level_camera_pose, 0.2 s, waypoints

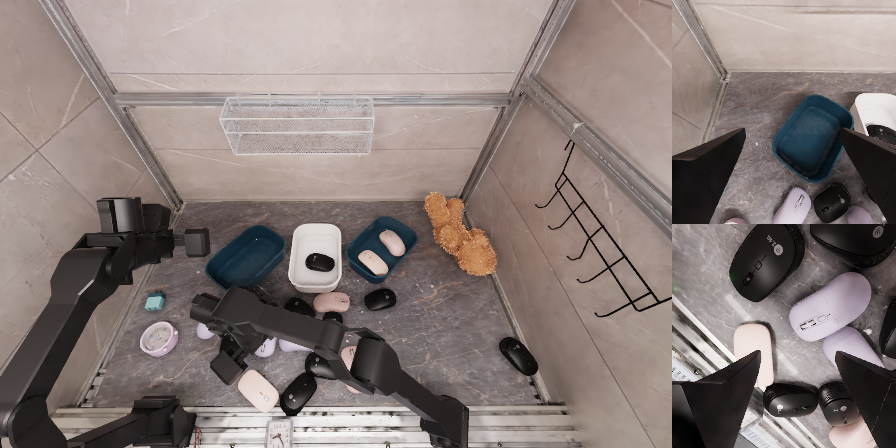R -188 714 201, -4 100 0, 61 2 79, 67. L -364 520 402, 0 65 76, 100 -1 0, 86. Camera 803, 0 76 65, 100 0 0
R453678300496600500561502579067 L409630350500565576600499500086

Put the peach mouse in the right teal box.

R451679286499600499559501581069 L409630350501565576600499500086
